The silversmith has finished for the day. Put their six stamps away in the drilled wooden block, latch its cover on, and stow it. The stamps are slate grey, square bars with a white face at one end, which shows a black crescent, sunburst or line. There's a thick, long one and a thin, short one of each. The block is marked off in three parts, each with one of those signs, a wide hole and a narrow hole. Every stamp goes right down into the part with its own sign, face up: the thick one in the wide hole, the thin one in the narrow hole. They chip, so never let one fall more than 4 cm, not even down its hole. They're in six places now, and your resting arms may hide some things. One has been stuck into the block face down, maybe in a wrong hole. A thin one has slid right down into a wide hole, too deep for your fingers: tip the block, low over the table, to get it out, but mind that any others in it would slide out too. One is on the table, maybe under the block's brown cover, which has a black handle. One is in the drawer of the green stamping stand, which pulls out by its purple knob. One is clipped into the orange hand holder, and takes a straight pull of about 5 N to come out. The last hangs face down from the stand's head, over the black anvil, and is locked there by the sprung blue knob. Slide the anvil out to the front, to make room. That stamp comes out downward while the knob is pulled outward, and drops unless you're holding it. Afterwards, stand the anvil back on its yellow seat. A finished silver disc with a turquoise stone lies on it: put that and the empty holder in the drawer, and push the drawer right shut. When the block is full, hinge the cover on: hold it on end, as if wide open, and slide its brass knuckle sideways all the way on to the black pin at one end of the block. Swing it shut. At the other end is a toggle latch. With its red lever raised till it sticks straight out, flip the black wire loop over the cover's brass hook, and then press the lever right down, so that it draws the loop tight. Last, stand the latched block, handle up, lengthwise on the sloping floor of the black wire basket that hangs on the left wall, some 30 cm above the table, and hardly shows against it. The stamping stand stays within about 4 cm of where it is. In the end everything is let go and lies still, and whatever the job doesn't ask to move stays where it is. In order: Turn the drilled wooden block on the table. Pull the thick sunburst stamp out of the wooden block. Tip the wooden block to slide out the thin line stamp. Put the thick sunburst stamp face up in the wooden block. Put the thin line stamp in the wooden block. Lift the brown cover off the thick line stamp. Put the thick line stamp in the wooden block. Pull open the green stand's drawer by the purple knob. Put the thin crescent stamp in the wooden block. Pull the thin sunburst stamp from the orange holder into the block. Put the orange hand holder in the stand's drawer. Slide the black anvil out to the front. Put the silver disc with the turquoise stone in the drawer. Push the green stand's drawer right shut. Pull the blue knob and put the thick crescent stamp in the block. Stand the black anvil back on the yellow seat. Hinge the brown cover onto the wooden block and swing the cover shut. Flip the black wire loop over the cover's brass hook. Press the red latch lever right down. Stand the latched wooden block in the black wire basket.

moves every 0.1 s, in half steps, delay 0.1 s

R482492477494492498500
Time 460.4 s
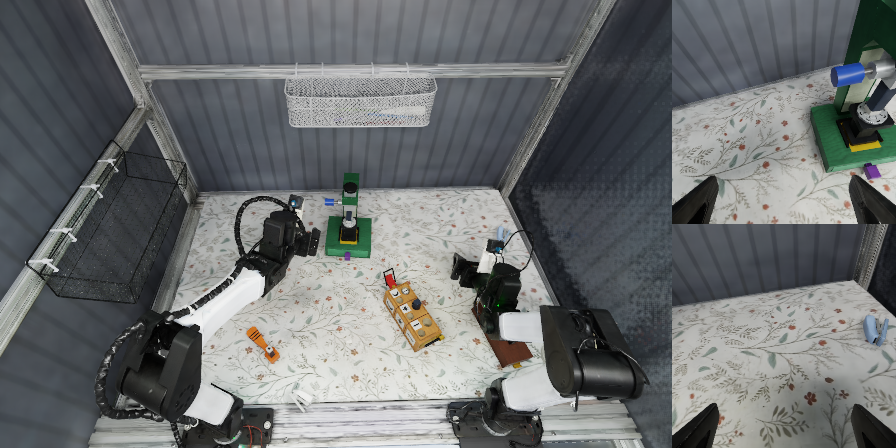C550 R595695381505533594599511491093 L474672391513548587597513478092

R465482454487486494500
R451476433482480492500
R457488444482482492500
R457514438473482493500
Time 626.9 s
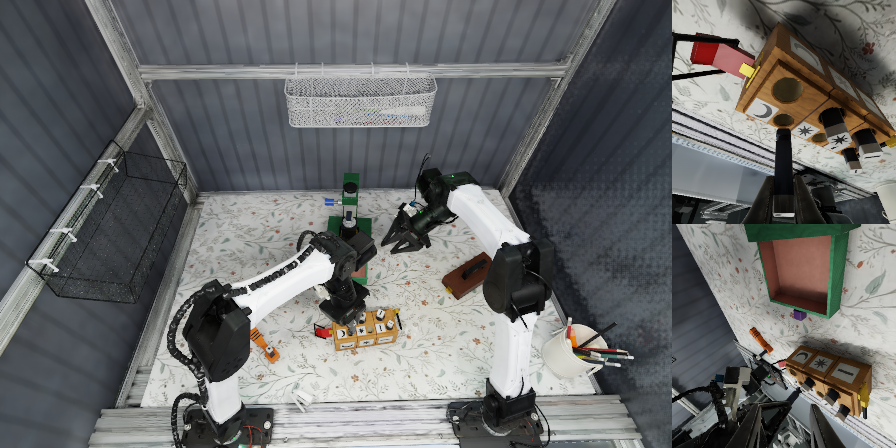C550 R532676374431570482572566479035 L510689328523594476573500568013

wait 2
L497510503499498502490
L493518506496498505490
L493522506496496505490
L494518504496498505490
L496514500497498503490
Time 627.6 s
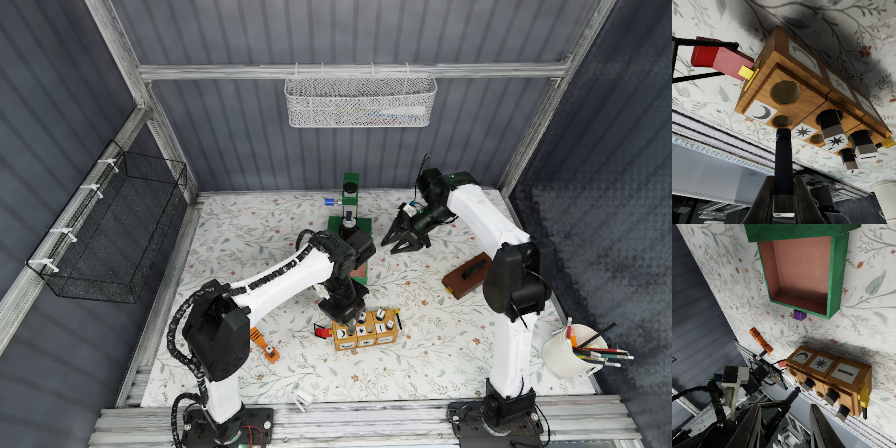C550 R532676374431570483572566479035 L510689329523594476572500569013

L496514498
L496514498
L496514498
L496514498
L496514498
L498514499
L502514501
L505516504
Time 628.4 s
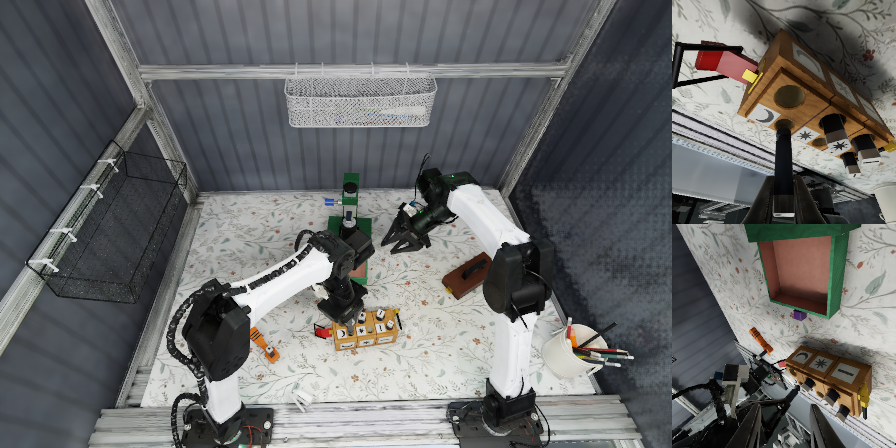C550 R532676374431570483572566479035 L509689329523594475572501570013

L507518505497500503490
L505520504496500505490
L504518502496500505490
L502512501
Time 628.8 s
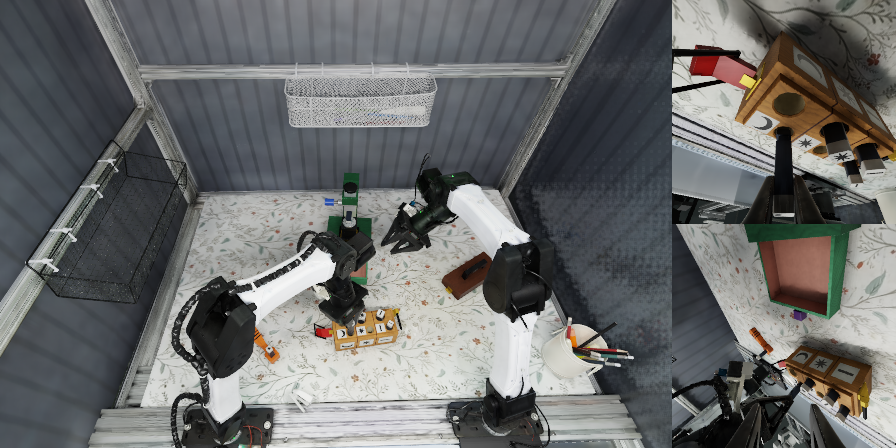C550 R532676374431570483572566479035 L509692329521594474572503570013

L502504501
hold
hold
hold
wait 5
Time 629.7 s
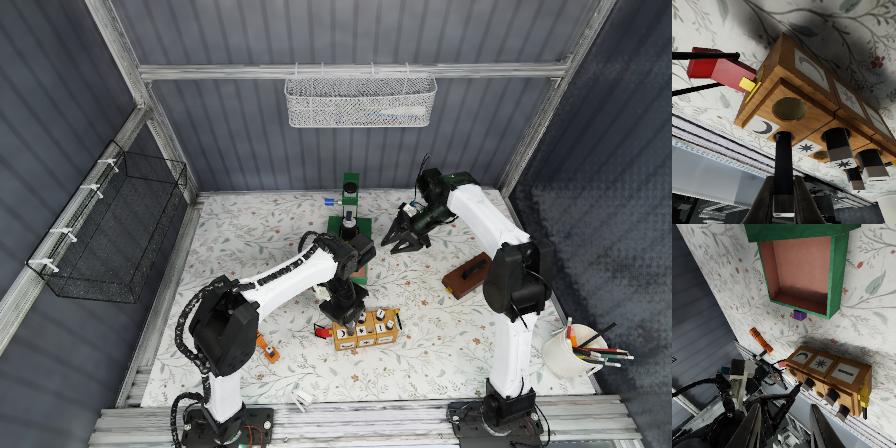C550 R532676374431570483572566479035 L509693329521594473572504570013

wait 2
L499518497505504498490
L500538496509506493490
L498546495509506493490
L498536499509504493490
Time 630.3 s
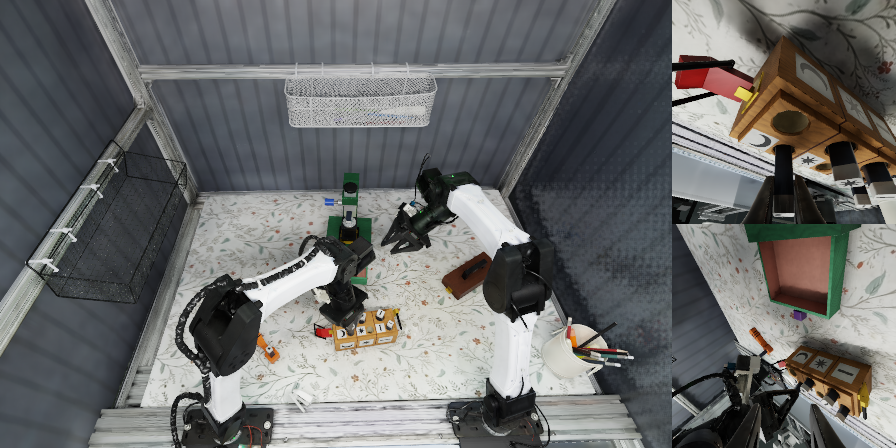C550 R532676374431570483572566479035 L509698329521594473572504570013

L500510500509504495490
L500500500506504496490
L500500500505504498516
L500498500505504498516
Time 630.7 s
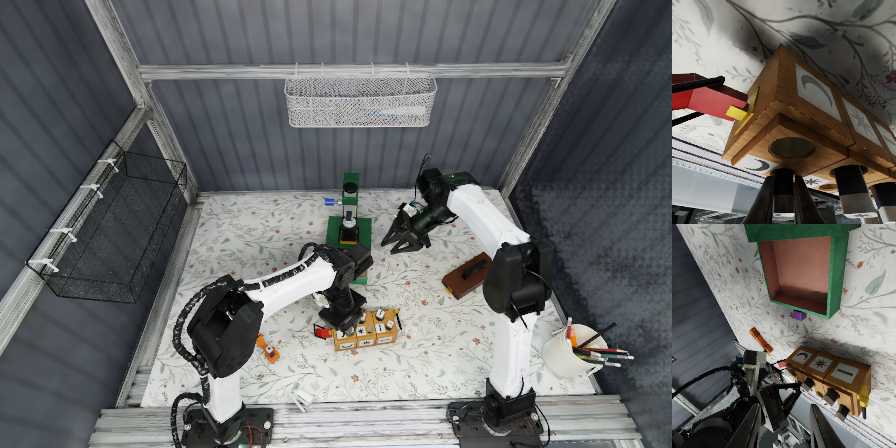C550 R532676374431570483572566479035 L509700329522594474572502570013

L500498500505504498514
L499498497505504498500
L499496497
L501494498
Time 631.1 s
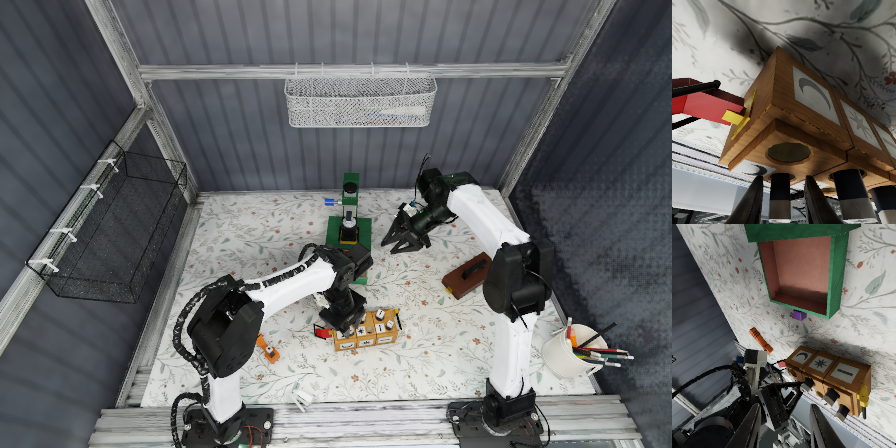C550 R532676374431570483572566479035 L509701329523594475572501569028

L501494498
L500494500
L496460500
L492428503500498500500
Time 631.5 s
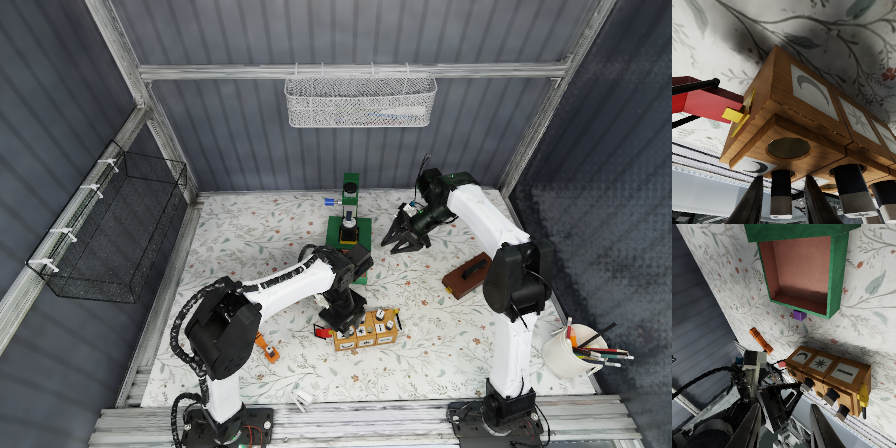C550 R532676374431570483572566479035 L509701329523594476573500568028

L463434499501496503500
L433454495503496503500
L405486483500496509500
L393504484499496513500
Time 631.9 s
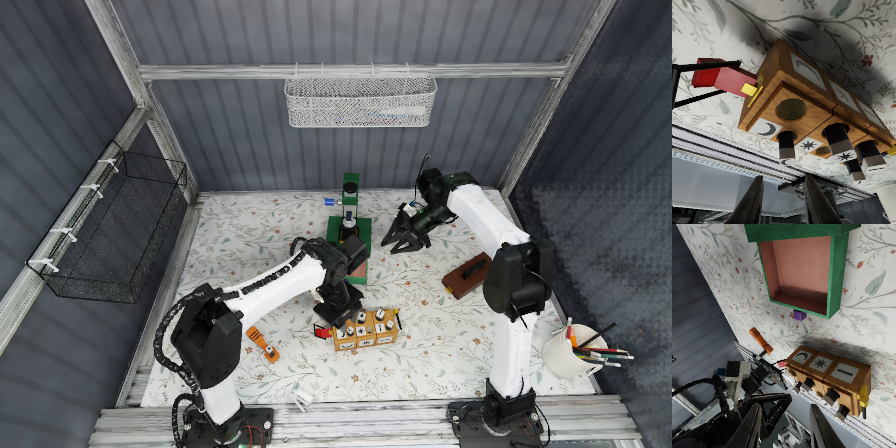C550 R532676374431570483572566479035 L505691328525595480573496568028

L399510487501496513500
L403510488503498512500
L431506492502500510500
L431504492503500508500
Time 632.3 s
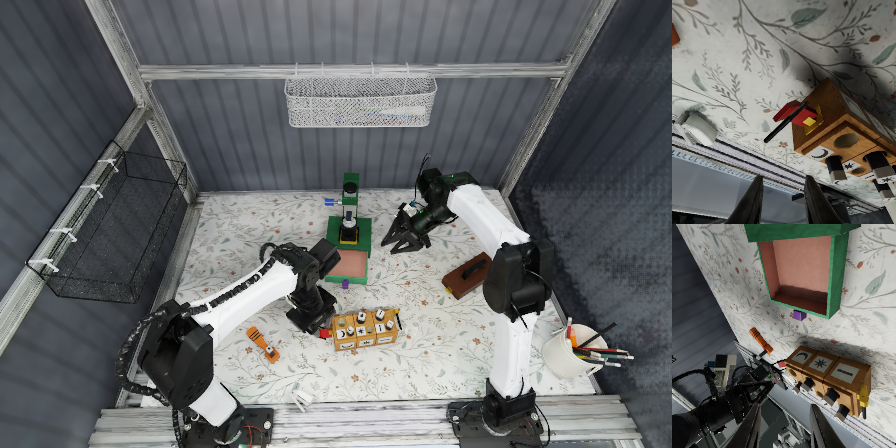C550 R532676374431570483572566479035 L491692326521596481571498570028

L425506492501500507500
L406510490502498510500
L429504493500498509500
L430506489500500509505
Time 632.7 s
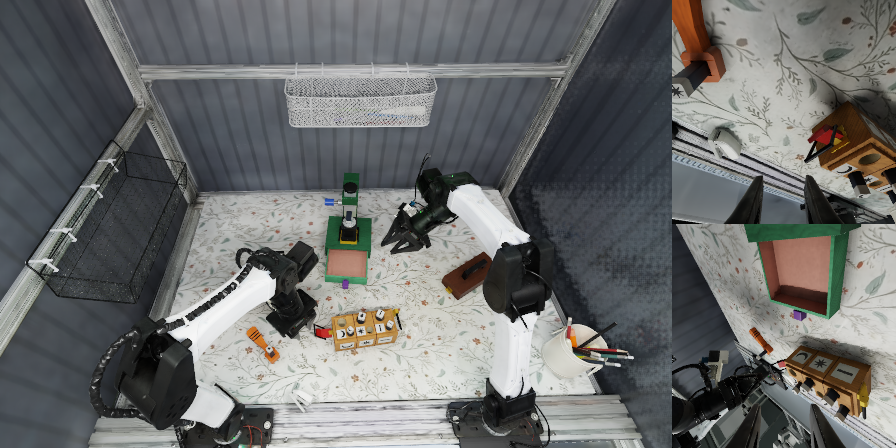C550 R532676374431570483572566479035 L478692325519597485570497571028

L429508489500502509505
L419508485500500509500
L427504488500500509500
L444512489499502508500
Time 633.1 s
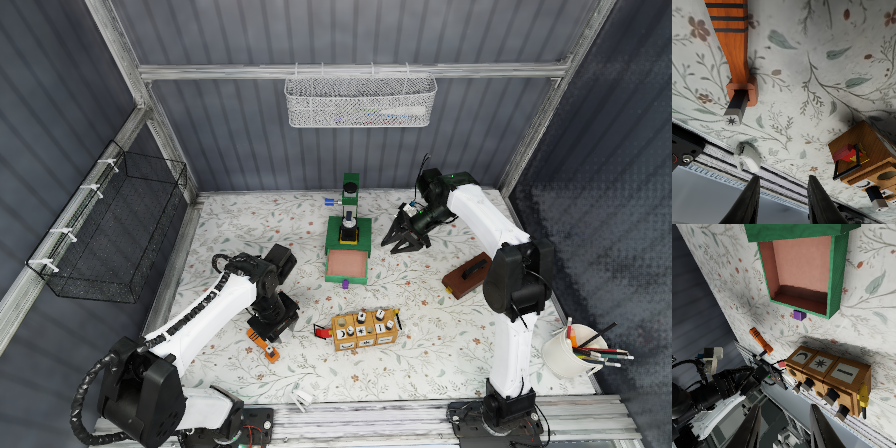C550 R532676374431570483572566479035 L468693324517598488569497572032

L457520488497502507500
L464524489495502507500
L470520494
L477516499
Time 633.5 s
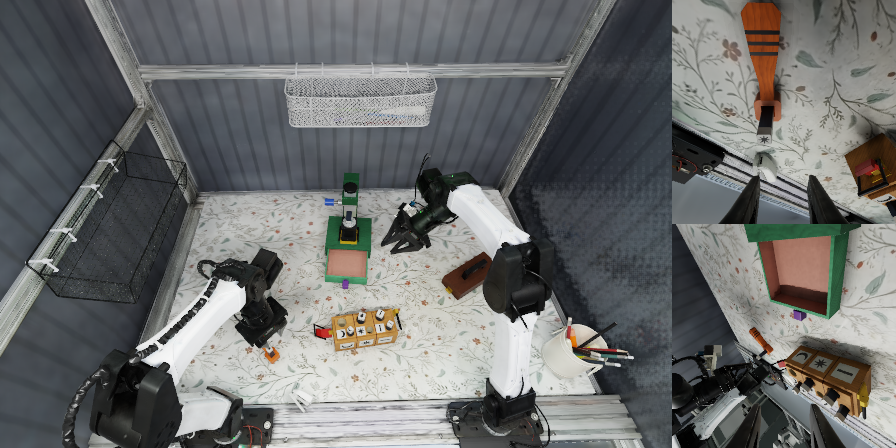C550 R532676374431570483572566479035 L461695322514598487570499571032

L480514500501500503500
L482514501
L481514503
L481512503
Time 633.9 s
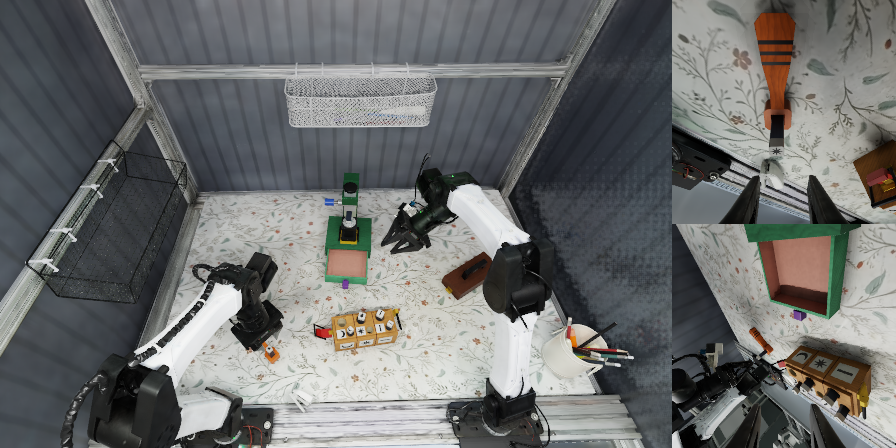C550 R532676374431570483572566479035 L459697321513598488571499571032

L486510503
L492506503
L494504504
L494504504
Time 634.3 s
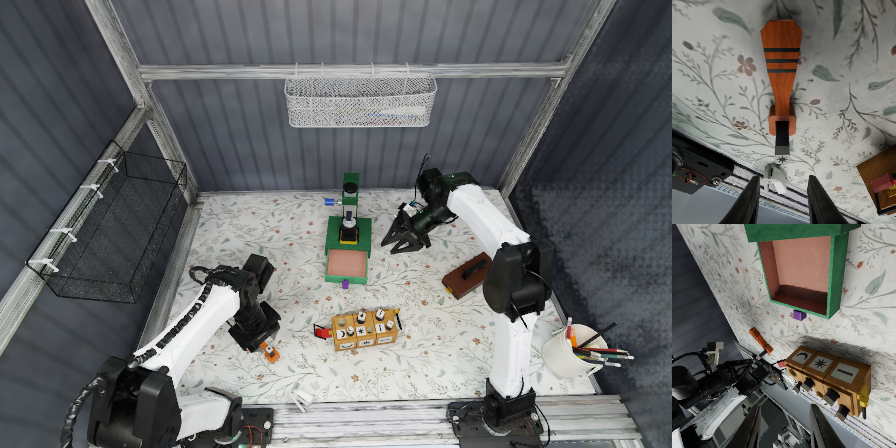C550 R532676374431570483572566479035 L457698321513598488571499571032

L495502502
L495502502
L495502502
L497502501
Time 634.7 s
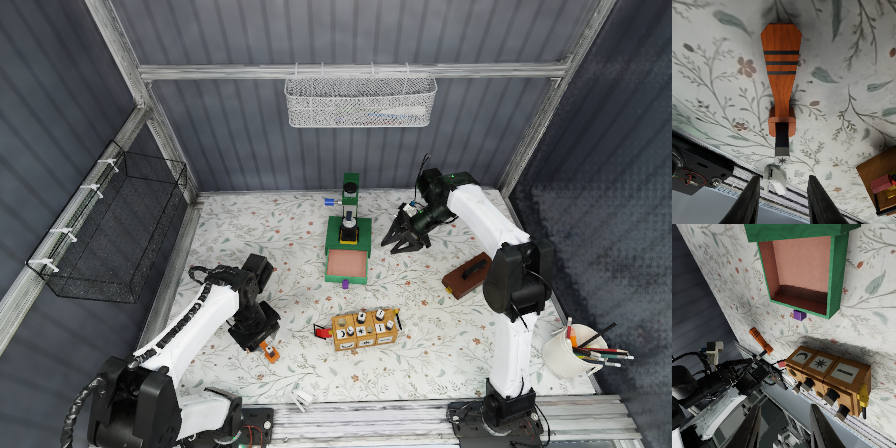C550 R532676374431570483572566479035 L457698321513598488571499571032

hold
hold
hold
hold
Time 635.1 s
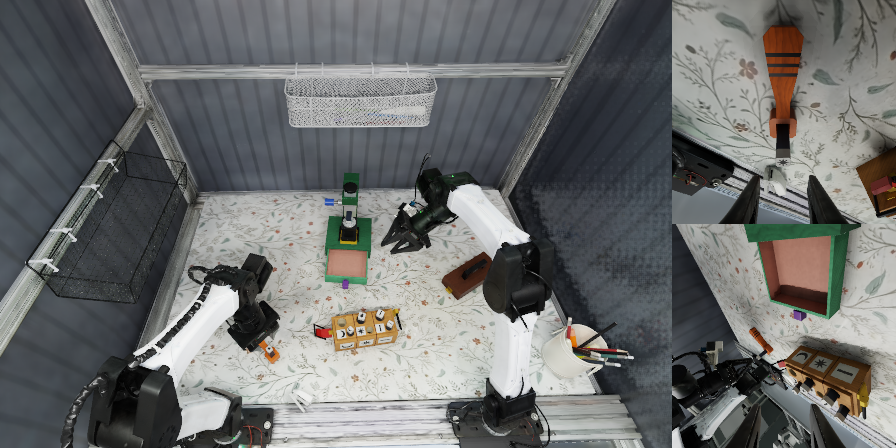C550 R532676374431570483572566479035 L457698321513598488570499571032

hold
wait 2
L503516497
L507528494502502501500
L508536492
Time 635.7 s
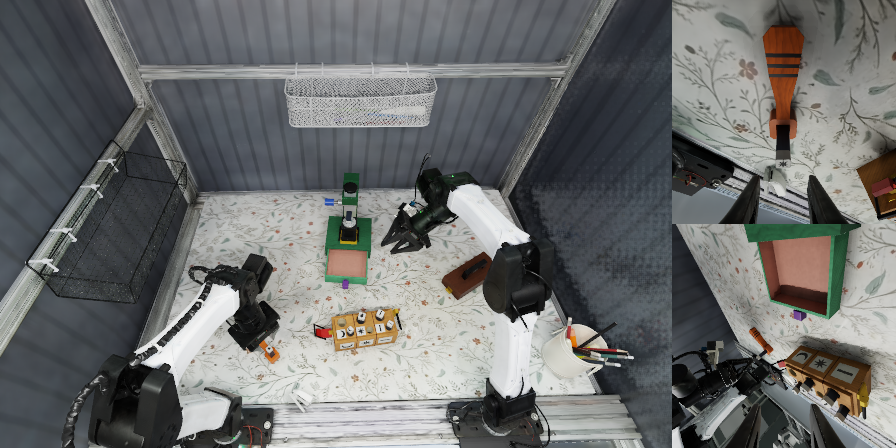C550 R532676374431570483572566479035 L457700321513598488570500571032

L509534495
L508522501
L507518503
L507518503
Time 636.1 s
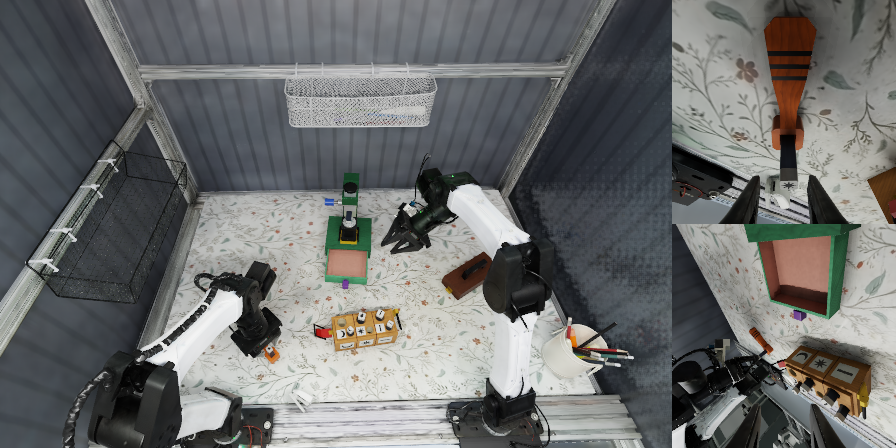C550 R532676374431570483572566479035 L457704320512598487571500571032

L506520501
L505522498
L505520498
L505516498
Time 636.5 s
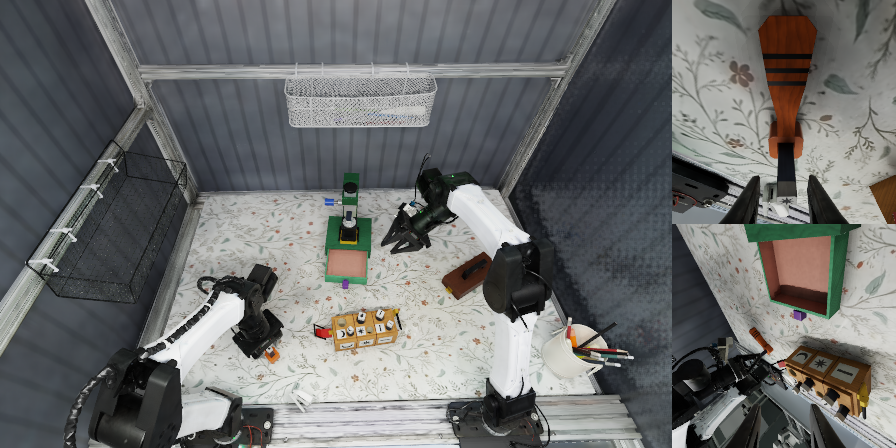C550 R532676374431570483572566479035 L458707320512598488570500571032

L506510501
L504506502
L504504500
L503504499
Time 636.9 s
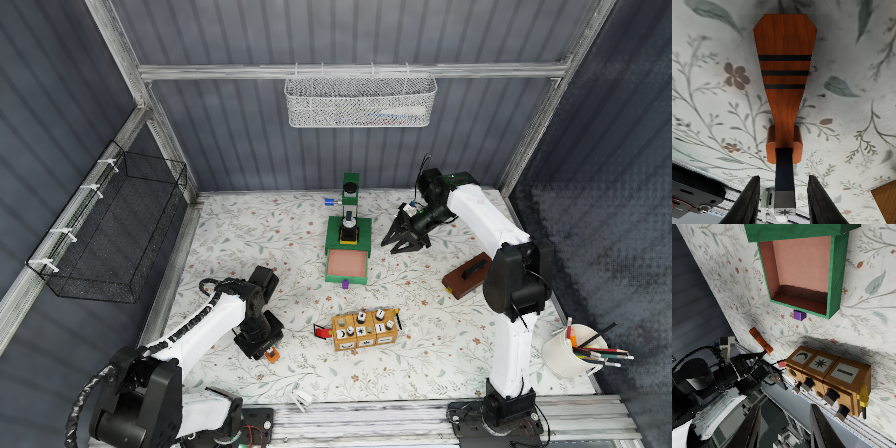C550 R532676374431570483572566479035 L458708320512599488570499571032

L503504497500502500468
L502502496498502499468
L501502498498500499487
L501502498498500499489
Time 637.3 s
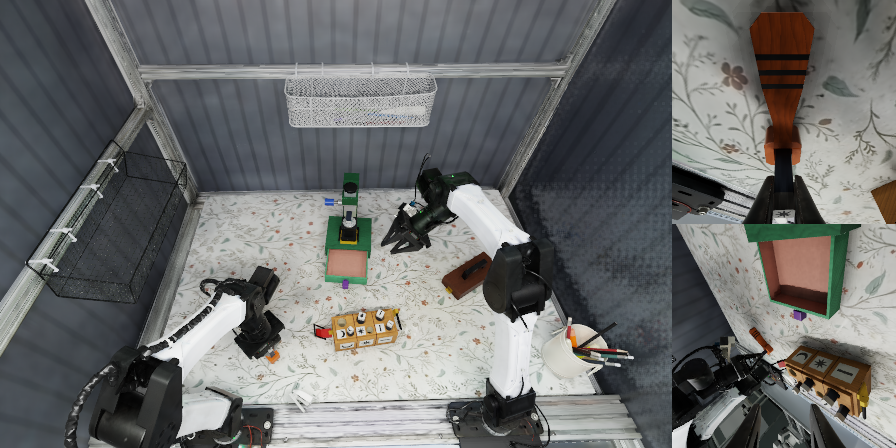C550 R532676374431570483572566479035 L458708320512599489571499571012

L501502498498500499489
L501502498498500499489
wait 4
R505496478509502508500 L499472497
R509494454517504516500 L499442497
R509486449522504520500 L501430498
R505472454536506529500 L497412503503502499490
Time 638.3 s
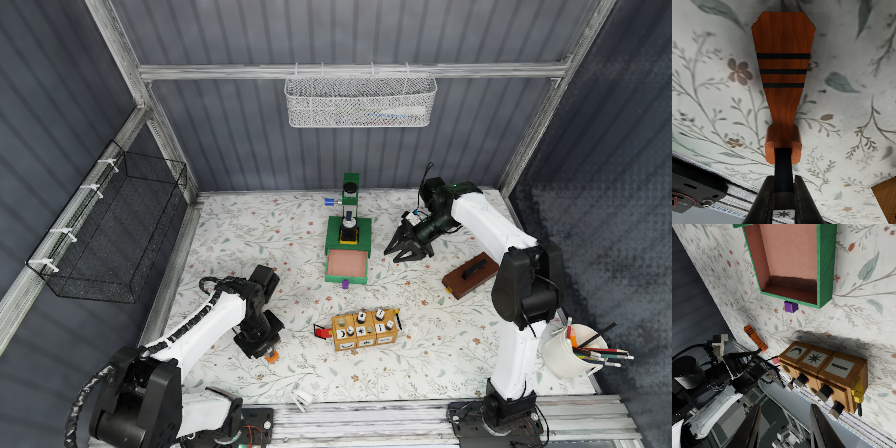C550 R534679367430569483571567478035 L458706320512598487571500571012

R501474457542506534500 L492404499
R505484443542508538500 L472418503505518498490
R504480445546508540500 L456436511510534498490
R503476449550506541506 L443462517512548498490
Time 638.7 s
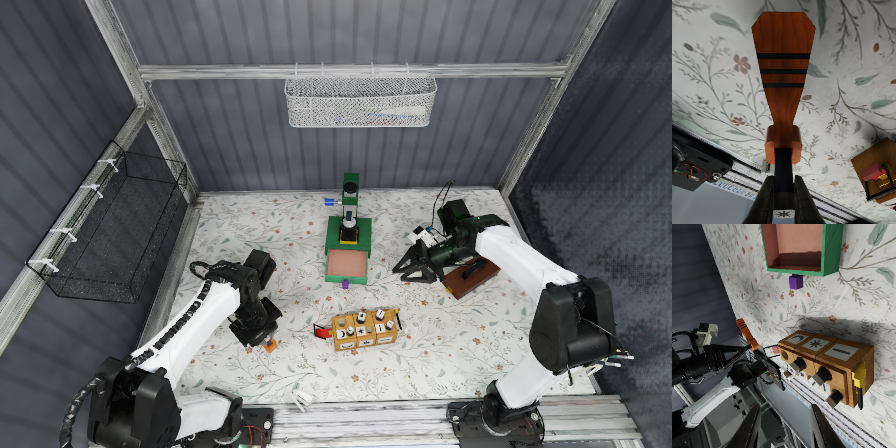C550 R537678356423563493563576484035 L458695322513599489572498569012

R503472449550506541506 L440472522513558499490
R503472447550506541500 L448472530517564501490
R504470445548506540500 L453474532517566501490
R499468471537502531500 L468476523514550502490
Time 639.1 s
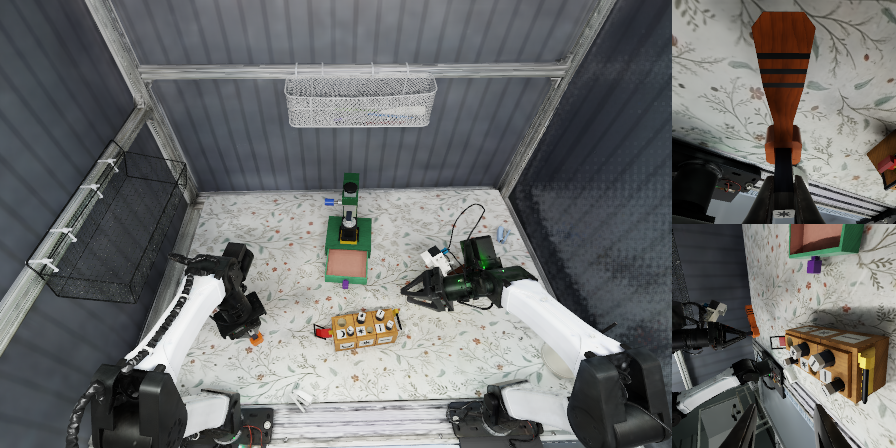C550 R541679340413547511547588498040 L449692325512599491586494551012

R500468470537500531500 L475476522514550502490
R504472460538502532500 L482474523514552502490
R504480460530500526500 L484476521513540501490
R499472482523498518500 L492476523514542502490
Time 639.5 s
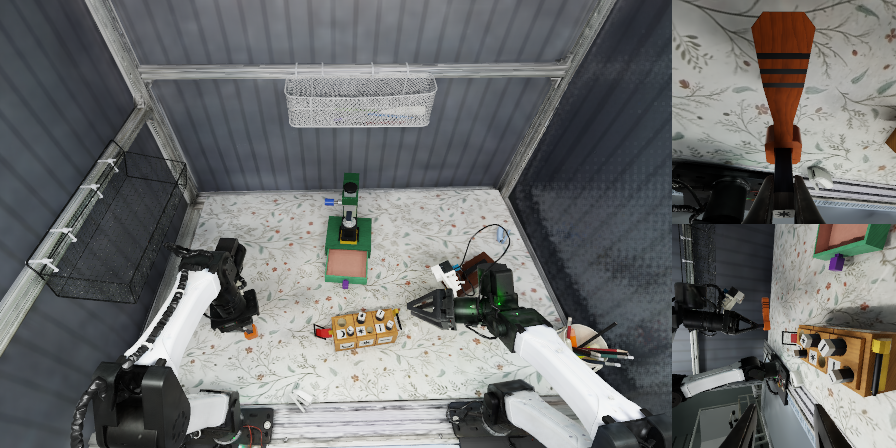C550 R542678331408533521535593511040 L446691328510599492595492529012

R494464508517496512500 L499474522516548503490
R495480511508498506500 L509472524519554502490
R496484509507498505500 L517470527519558502490
R497488507507498503500 L526470526519560502490
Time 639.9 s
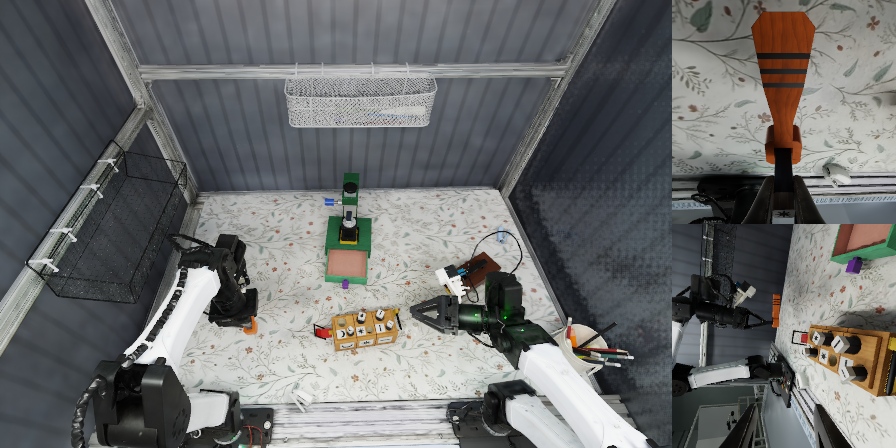C550 R542676330406527522531594517040 L446689330509599494599492511012

R498490506506498502500 L529470528521560502490
R498492504 L530470526521558502490
R499494502 L529470528522558501490
R499496502 L530468531523556501490
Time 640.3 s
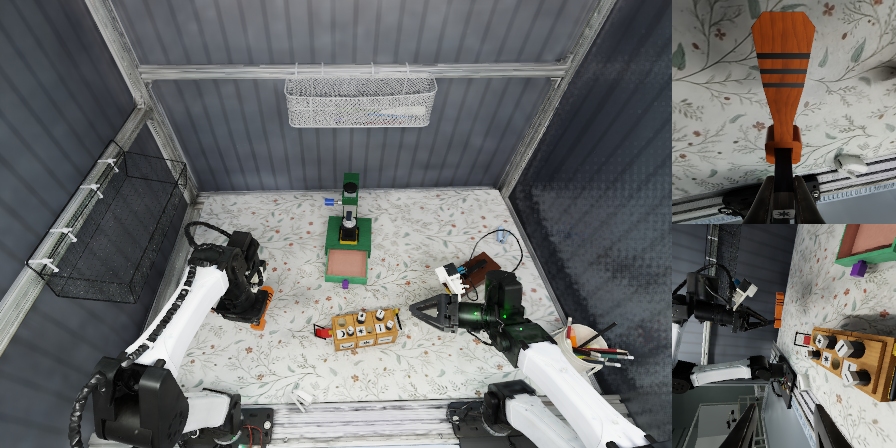C550 R542675331406525522529594519040 L451687331507600497597492478012

L531468533523558501490
L534468532523558501490
L534468532523558501490
L525472528520542500490
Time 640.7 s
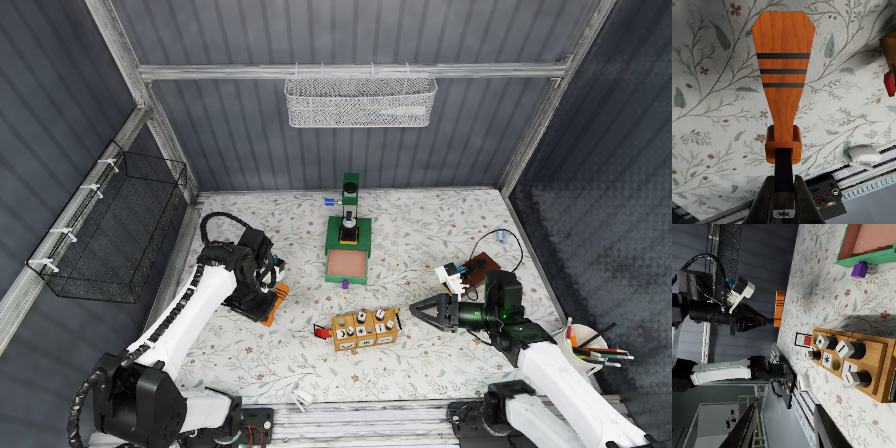C550 R542675331406525522529594519041 L456685333506600500588495452012

L522472529520538500490
L520474528518534499490
L525472528518534499490
L519474526518526499490
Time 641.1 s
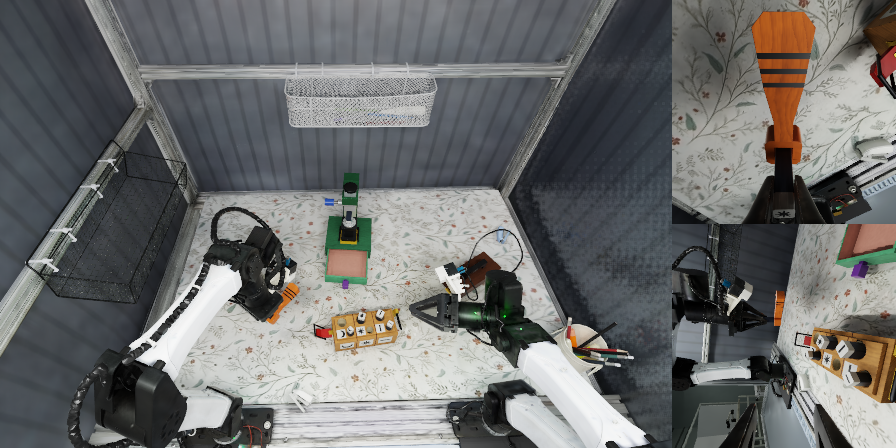C550 R542675331406525522529594519041 L458685334505600503578498438012

L519476526519526497490
L519476526519528497490
L524478526519530497490
L524478526519530497490
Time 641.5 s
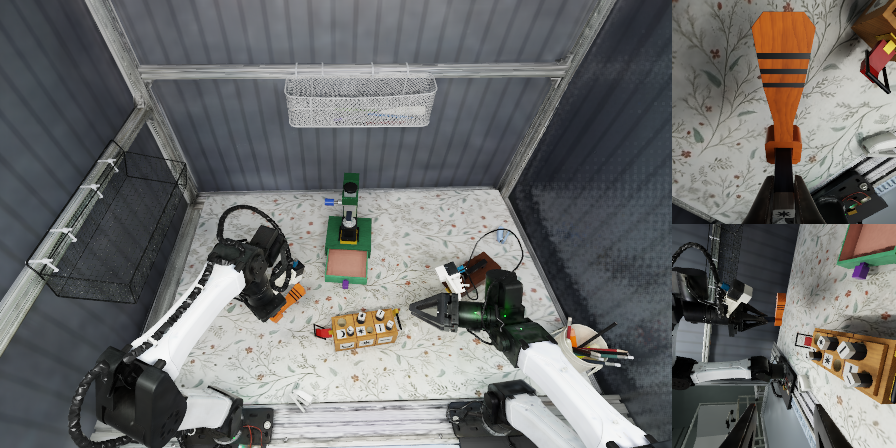C550 R542674331406525522529594520041 L460684335504600504570500428012

L519478526517522496490
L514478523514514497490
L510478522512508497490
L510476522513506495490
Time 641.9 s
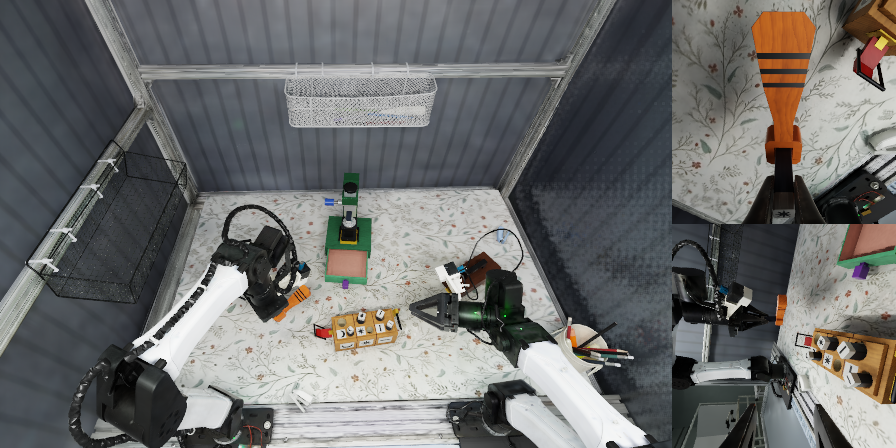C550 R542674331406524522529594520041 L462684336504600506561502421012

L509476519513504495490
L509476519513504495490
L508480517511502496490
L506486511508502497490
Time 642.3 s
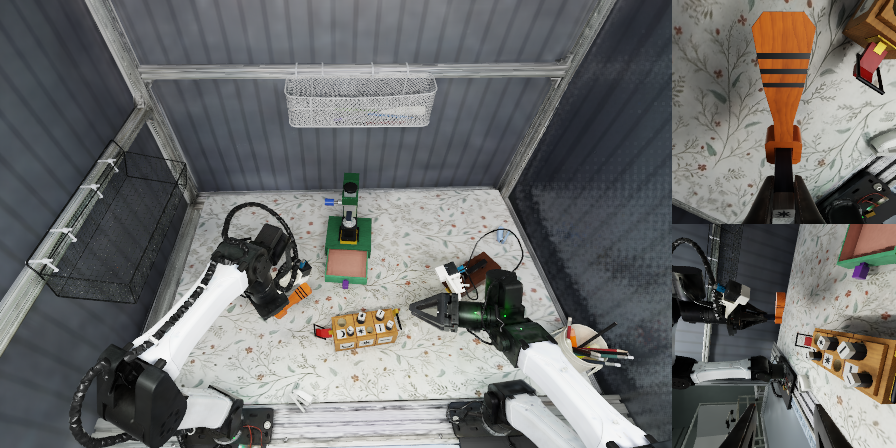C550 R542674331406525522529594520041 L463683337505600509560504420012

L503490503
L500494500
L500496500
hold
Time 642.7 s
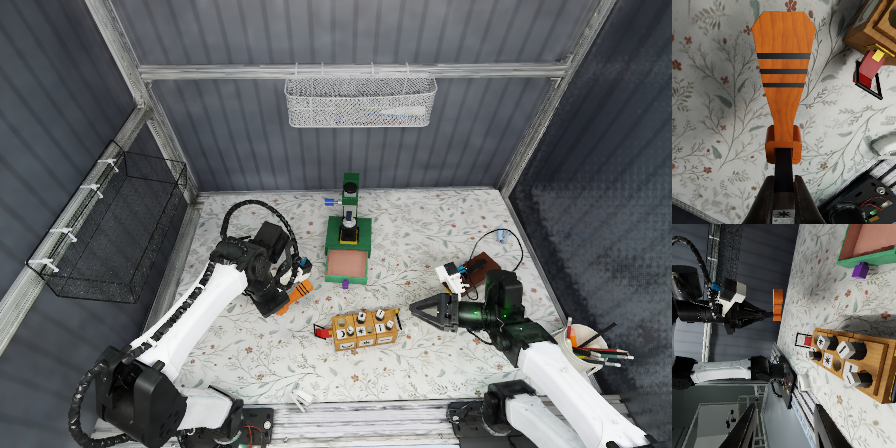C550 R542674331406525522529594519041 L463682338506599511559505420012

hold
L511496505504514502490
L521492507507530503490
L530488511511544505490
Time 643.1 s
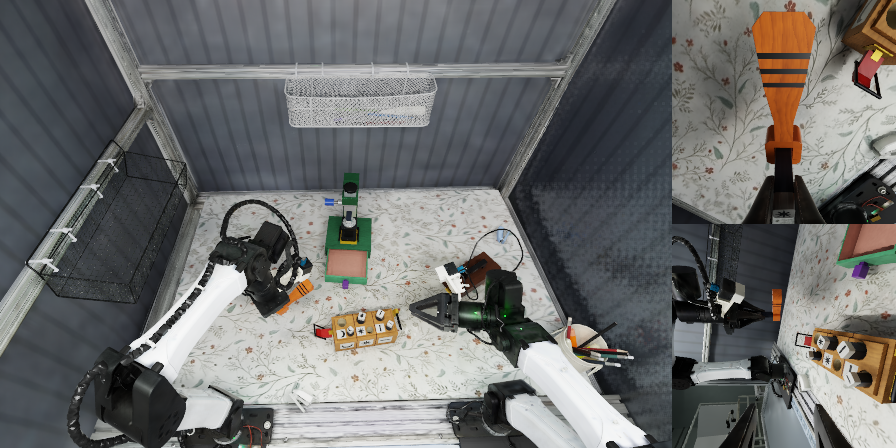C550 R542674331406525522529594519041 L464681338506599512557506418012

L531490514511550505490
L532492516510552507490
L531494518511554509490
L533496519511554509490
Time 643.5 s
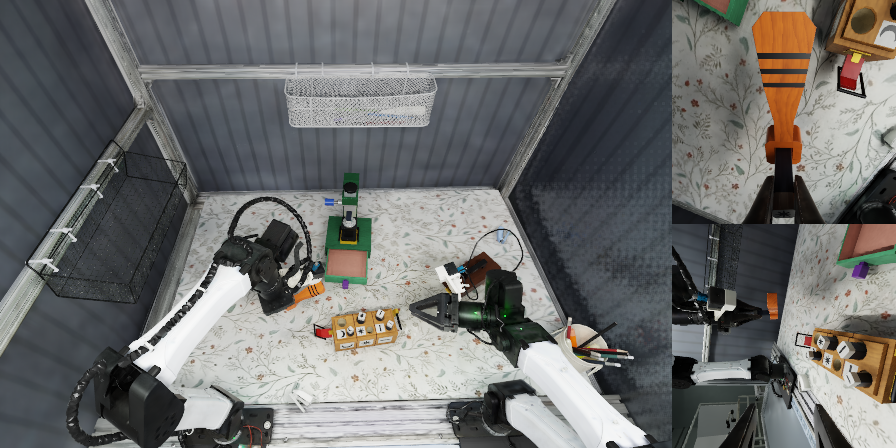C550 R542674331406525522529594519041 L468678339508598516538512409012

L533498519510554511490
L533498519510554511490
L533498519510556511490
L533498519511556509490
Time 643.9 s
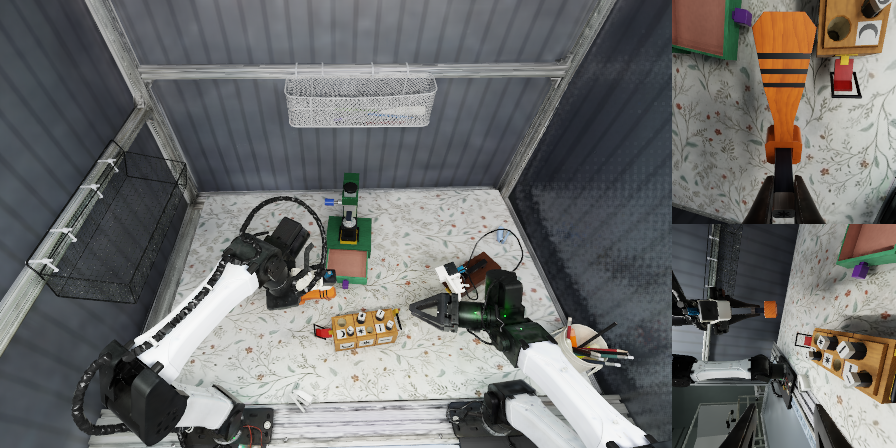C550 R542674331406525522529594519041 L474676342510597521508520402012

L533496519511556509490
L536496518513554510490
L538496519513554510490
L538498519512554512490
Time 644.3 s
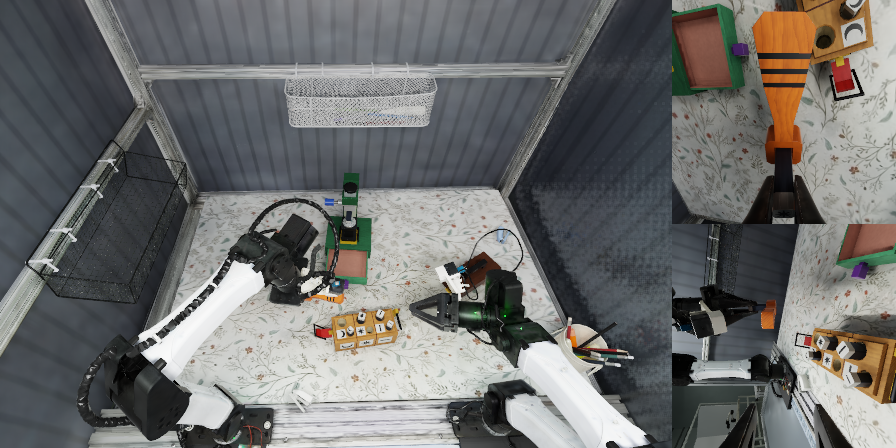C550 R542674331406525522529594519041 L478674344512596524484526405012

L538498519512554512490
L547498518514554513490
L555498515514554513490
L567498512514554513490
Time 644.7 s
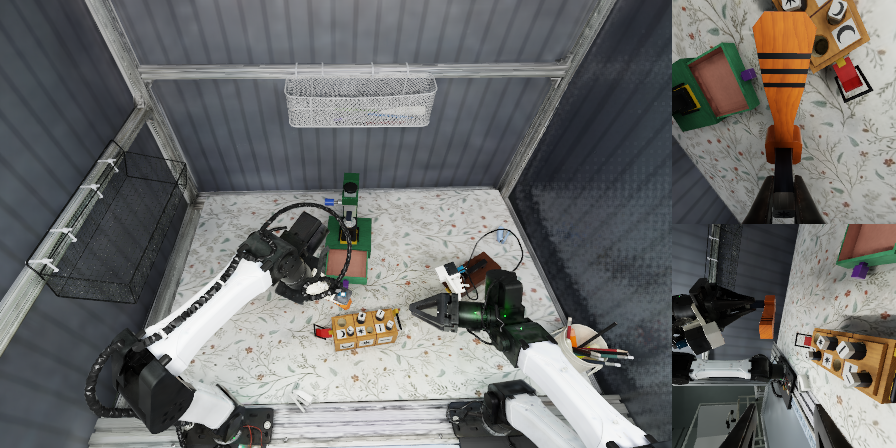C550 R542674331406525522529594519041 L485672346515595528455532417012

L577498509514554513490
L585500506514550513490
L590500504514546513490
L570504504510534511490
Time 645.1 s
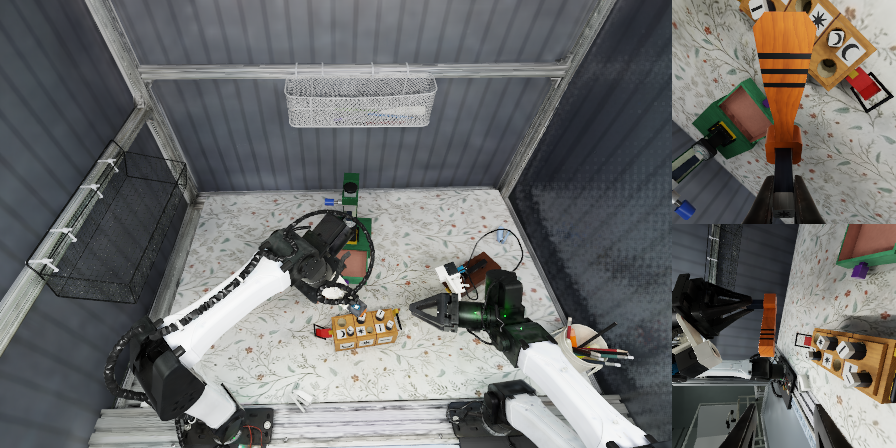C550 R542674331406525522529594519041 L496670346518594531434534433012

L570504504510532511490
L568504503510530511490
L571504502509530510490
L550510500505520509490
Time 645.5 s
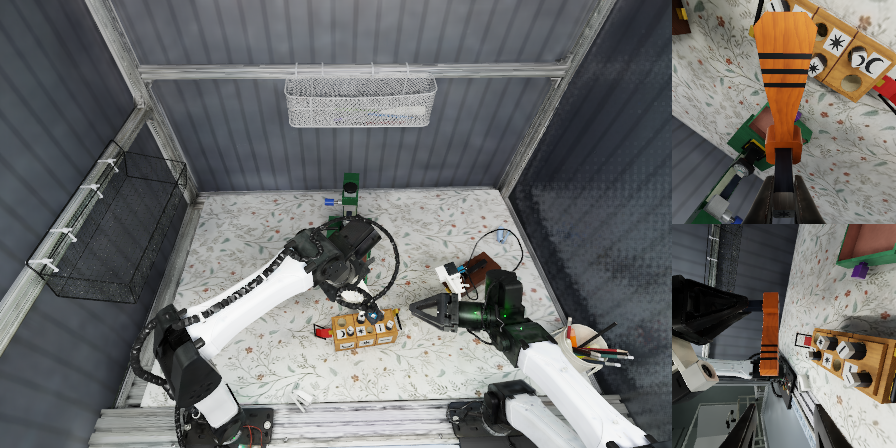C550 R542674331406525522529594519041 L510668345521592534420536452013

L540514502505516509490
L534514502503514508490
L539512501503514508490
L534514502501512507490
